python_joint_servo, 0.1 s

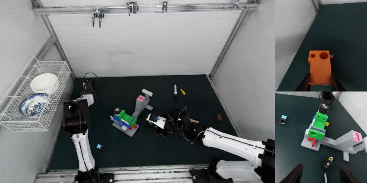R joints 48 70 41 -3 -7 -24, 236 -8 172, 47 71 -52, 88 -37 29, 63. L joints 5 123 81 -4 -28 1, 529 441 58, 56 54 -63, 40 -84 -36, 36. Camera -129 82 875, 64 -2 -77, -4 -100 -1
right.servo_j([0.841, 1.215, 0.721, -0.047, -0.121, -0.411])
right.gripper.move(0.063)
left.servo_j([0.094, 2.146, 1.414, -0.062, -0.491, 0.020])
left.gripper.move(0.036)

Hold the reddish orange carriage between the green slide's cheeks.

right.gripper.move(0.064)
left.servo_j([0.064, 2.053, 1.473, -0.329, -0.486, 0.164])
left.gripper.move(0.023)
